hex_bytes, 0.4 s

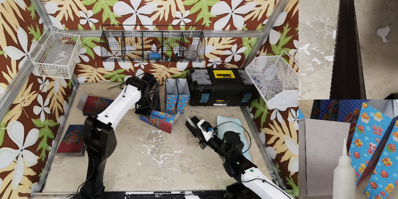R 220 696 388, -56 22 80, 76 -24 60, 17. L 2 712 469, 23 97 4, 37 -12 92, 26. Camera 878, 0 78 62, 100 0 0

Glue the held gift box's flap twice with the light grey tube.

6BE9DB81D79059E966DC77DD7F07EC7EA812896C27
